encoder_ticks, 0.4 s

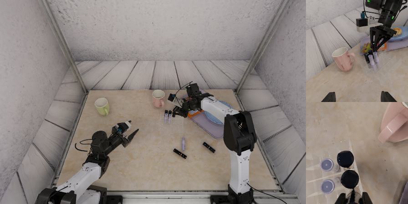R joints 19 122 98 -36 -27 -43, 467 -69 109, 27 57 -78, 93 -37 4, 19. L joints -10 60 15 39 32 19, 297 163 206, 73 -68 -8, -67 -69 -28, 50. Camera -135 61 887, 66 0 -75, 0 -100 0
2264,3437,3158,1635,1736,1553,19,1933,2727,2223,2492,2416,2265,50

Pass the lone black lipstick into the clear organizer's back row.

2265,3447,3163,1637,1735,1560,0,1933,2727,2223,2492,2416,2265,51
